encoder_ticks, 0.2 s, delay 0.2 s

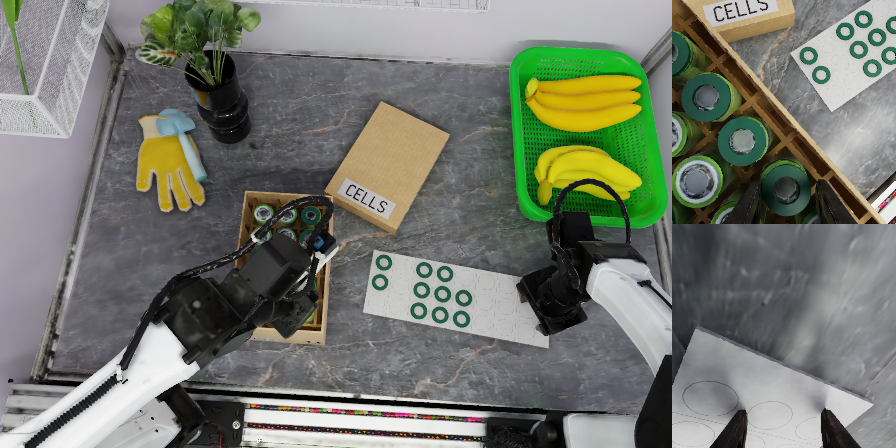R joints 2 90 48 -54 -1 67, 215 -297 18, -10 0 -99, -91 -41 9, 50. L joints -43 64 55 -50 0 -1, 204 112 162, 36 -34 -87, -68 -73 1, 37. Camera 43 53 901, 34 2 -94, 6 -100 0
2072,3073,2589,1432,2042,2811,50,1554,2781,2672,1479,2045,2041,37

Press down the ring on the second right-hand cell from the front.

2073,3075,2585,1434,2042,2817,50,1554,2750,2695,1480,2047,2041,37
